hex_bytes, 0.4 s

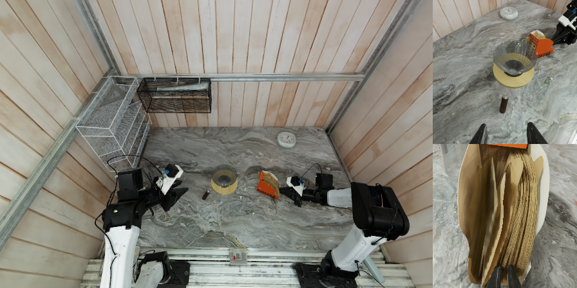R 283 850 389, -84 40 37, 41 0 91, 8. L -142 615 303, 65 52 55, 65 -1 -76, 37. Camera 892, -2 78 62, 100 3 0

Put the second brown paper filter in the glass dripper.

85B7F279E800800800F1B800800800800800800976
